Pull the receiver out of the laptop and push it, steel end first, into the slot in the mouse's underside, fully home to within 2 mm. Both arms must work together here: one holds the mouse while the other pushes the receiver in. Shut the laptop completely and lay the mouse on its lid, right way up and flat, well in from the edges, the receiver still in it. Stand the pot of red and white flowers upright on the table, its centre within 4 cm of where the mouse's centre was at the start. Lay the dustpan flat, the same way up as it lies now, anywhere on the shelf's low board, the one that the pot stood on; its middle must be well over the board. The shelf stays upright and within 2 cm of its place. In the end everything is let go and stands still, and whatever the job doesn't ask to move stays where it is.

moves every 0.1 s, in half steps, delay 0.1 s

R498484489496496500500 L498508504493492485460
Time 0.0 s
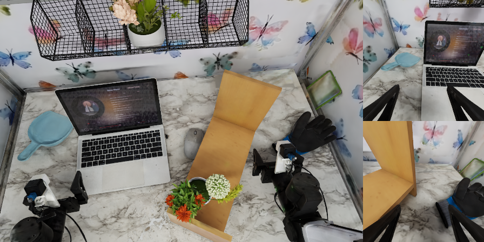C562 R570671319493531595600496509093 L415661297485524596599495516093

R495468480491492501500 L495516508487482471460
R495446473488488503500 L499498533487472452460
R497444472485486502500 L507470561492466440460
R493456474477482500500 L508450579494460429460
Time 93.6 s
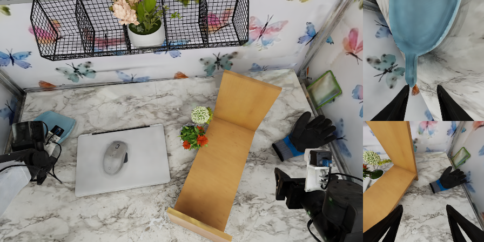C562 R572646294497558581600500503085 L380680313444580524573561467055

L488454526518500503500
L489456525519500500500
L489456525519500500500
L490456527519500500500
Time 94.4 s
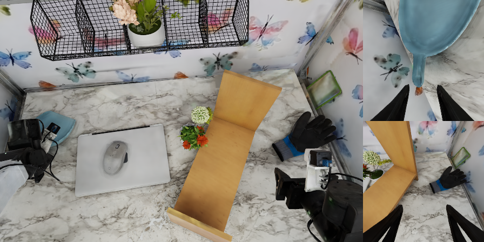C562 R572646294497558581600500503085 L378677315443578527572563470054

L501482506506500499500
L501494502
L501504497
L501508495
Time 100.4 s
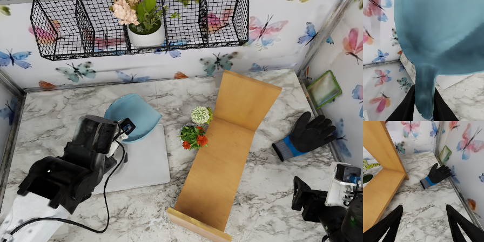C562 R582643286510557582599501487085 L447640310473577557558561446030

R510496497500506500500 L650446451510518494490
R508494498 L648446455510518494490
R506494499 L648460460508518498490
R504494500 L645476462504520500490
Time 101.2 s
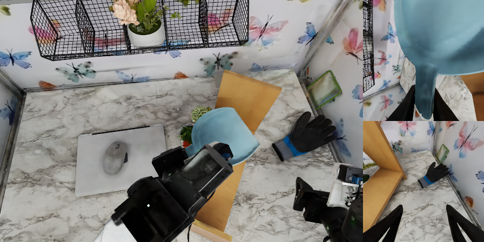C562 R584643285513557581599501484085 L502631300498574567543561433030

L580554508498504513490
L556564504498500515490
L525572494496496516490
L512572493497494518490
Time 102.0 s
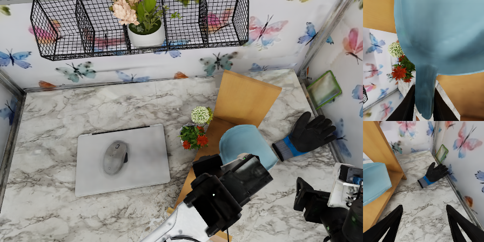C562 R584643285513557581599501484085 L517649301492578562533561428030

L500512496503496505490
L500510496505496504490
L500508496505498504490
L500510496503498505490
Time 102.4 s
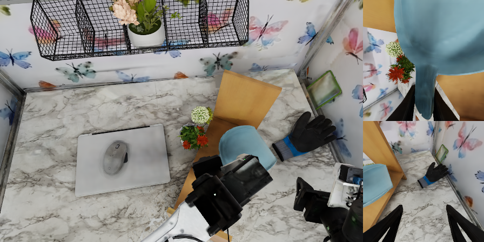C562 R584643285513557581599501484085 L517650301491578562533561428030

L500508496
L499504498
L497504499
L497504499
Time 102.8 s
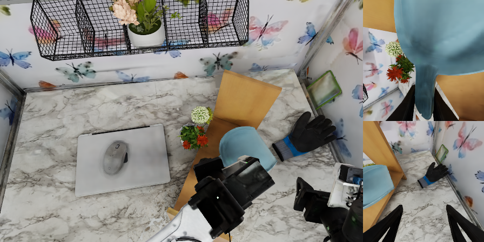C562 R584643285513557581599501484085 L517650301490577563533563429030

L497504499
L497504499
hold
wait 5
L498514501499498503490
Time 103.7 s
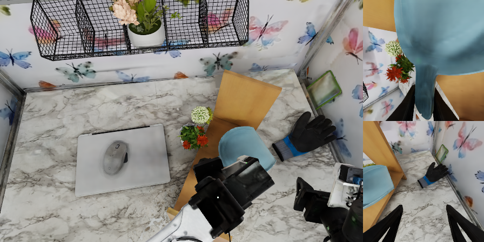C562 R584643285513557581599501484085 L517651301489577563533563429030

L495526503498498508490
L491544505498496513490
L490556506498494515490
L487554506498494515490
L490546506498494513490
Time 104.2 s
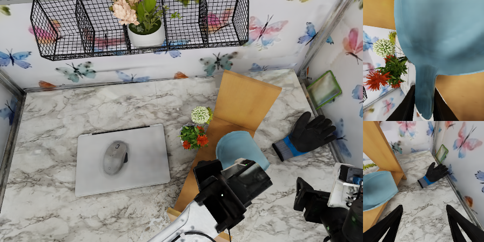C562 R584643285513557581599501484085 L516660301482577561529563428030

L491532505501494509490
L491524505501496506490
L491516505503496505490
L493514504
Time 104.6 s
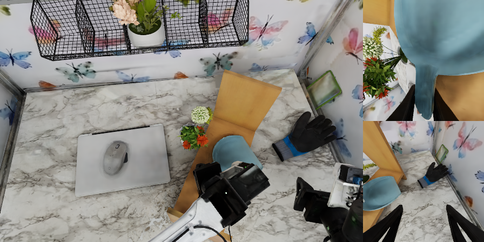C562 R584643285513557581599501484085 L515665302478577560527564428030

L495512503
L496510500
L496508500
L495508499
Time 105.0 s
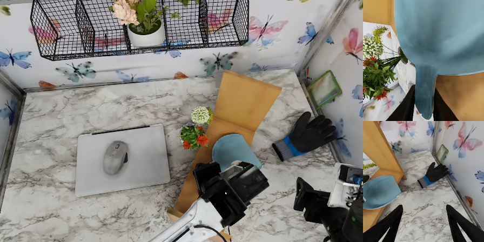C562 R584643285513557581599501484085 L515665302478576561528565429030

L495508499
L495508499
L496508498
L496508498
L496506498
L496506498
L496506498
L496506498
L496506498
L496506498
L496506498
L499506498
L499506498
L499506498
L499504498
L499504498
L499504498
L500486504503500501520
L500468512508498498520
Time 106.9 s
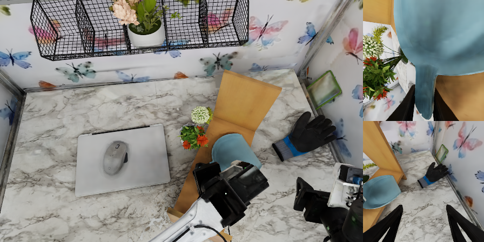C562 R584643285513557581599501484085 L515666302477576561528566430030

L502468511508498498518
L508454514512498493500
L512444500508500490500
L512432488507498489500
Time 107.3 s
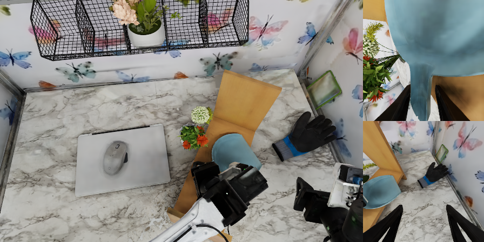C562 R584643285513557581599501484085 L513667302474575560525566429048

L517422478506500487500
L527410472508500481500
L534392475511502475500
L534376482514500468500
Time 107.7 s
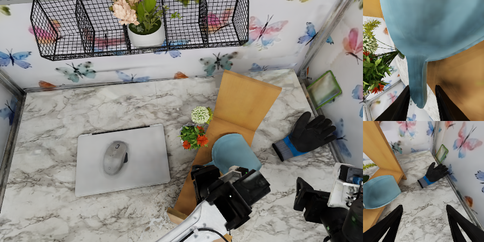C562 R584643285513557581599501484085 L513665298471576558523565427048

L523352495516498457500
L515328502521498450500
L494312506519494442537
L478306506518492438537
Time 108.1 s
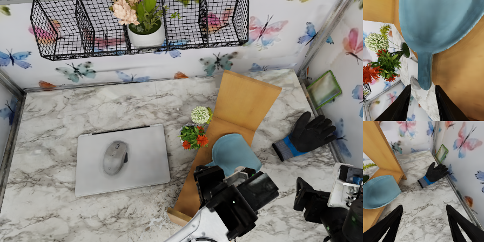C562 R584643285513557581599501484085 L515656296477577560527564428056

L445318510511486433521
L418334512505482431500
L405362501501478427500
L410380494498476424500
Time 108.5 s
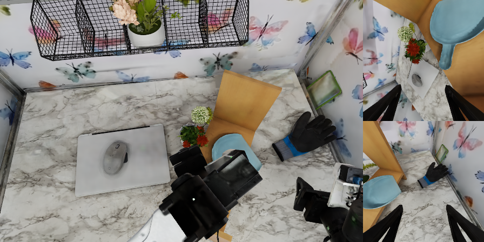C562 R584643285513557581599501484085 L502635297491581558550554432085

L424406478495476419500
L434418472495476414500
L437436466493474415500
L440442466494472417500
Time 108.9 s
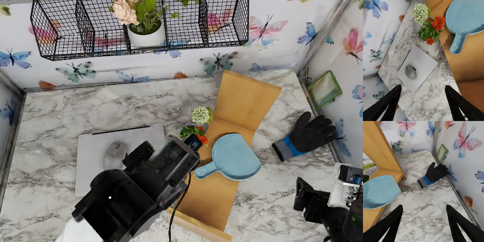C562 R584643285513557581599501484085 L486632294503587550570533437085

L452444475499476426500
L463446481505478434500
L485450495508486448500
L499456503510490459500
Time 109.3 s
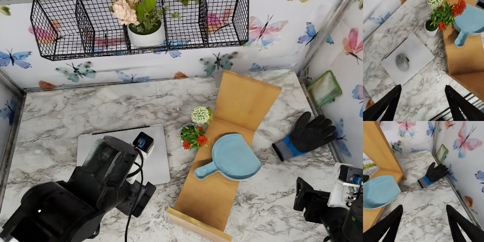C562 R584643285513557581599501484085 L473634288516589542586508449085

L513450511514496468500
L516444511518500475500
L517436513522502478500
L514436512523500479500
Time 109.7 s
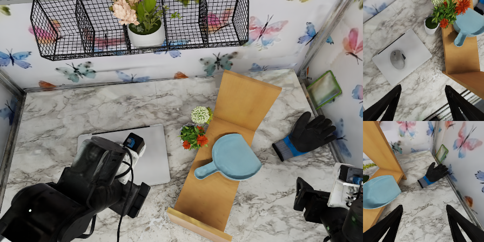C562 R584643285513557581599501484085 L472636287521590539588500452085

L511436514524500481500
L511438514522500482500
L509442511521500485500
L508454509516500488500
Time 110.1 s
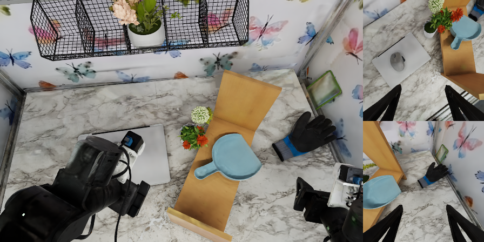C562 R584643285513557581599501484085 L473632288526586543588497452085

L507470508510500494500
L504486507505500497500
L500494504
hold
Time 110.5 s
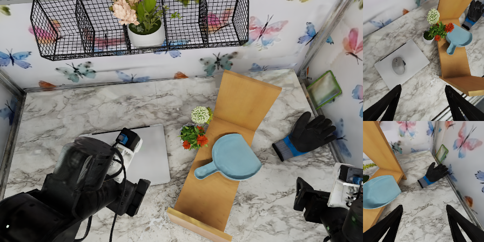C562 R584643285513557581599501484085 L473628289529583547588497452085

hold
hold
hold
hold
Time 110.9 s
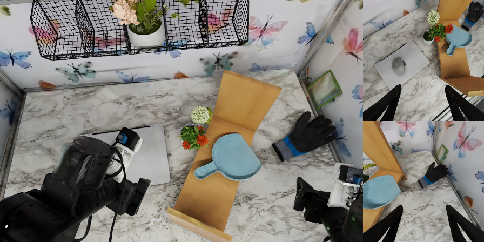C562 R584643285513557581599501484085 L474628289529583548588497452085

hold
hold
hold
hold
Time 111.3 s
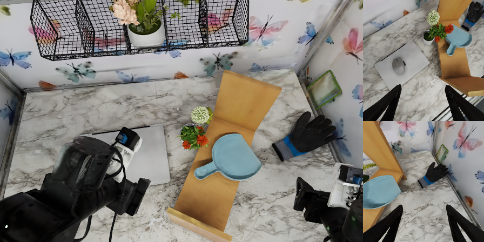C562 R584643285513557581599501484085 L473628289529583548588497452085

hold
hold
hold
hold
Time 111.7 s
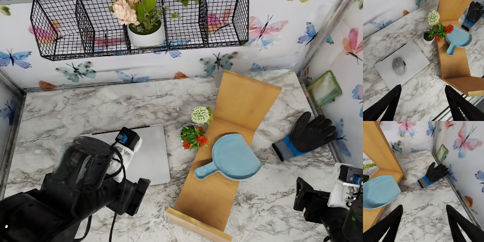C562 R584643285513557581599501484085 L473628289529583548588497452085

hold
hold
hold
hold
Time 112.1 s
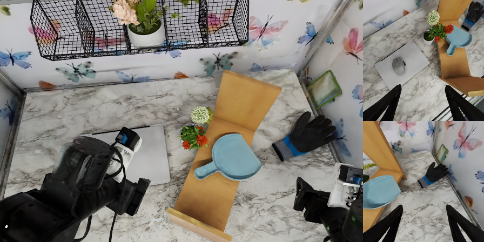C562 R584643285513557581599501484085 L473628289529583548588497452085

done
